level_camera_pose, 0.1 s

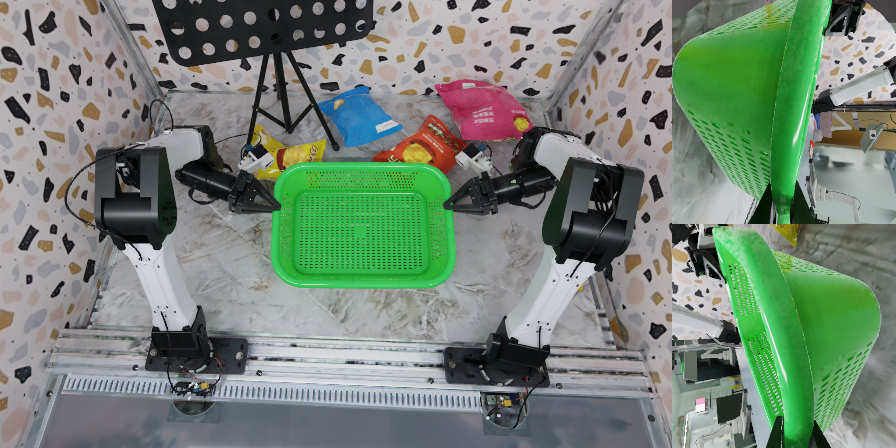R 239 712 429, -91 41 -10, 39 90 21, 12. L -131 710 426, 92 31 -26, 25 -94 -23, 11. Camera 851, 0 88 48, 100 0 0
R560678357409541490539590521012 L467677356592531474525406477011

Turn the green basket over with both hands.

R560677358409540492537590523005 L467677358593530477524406475005
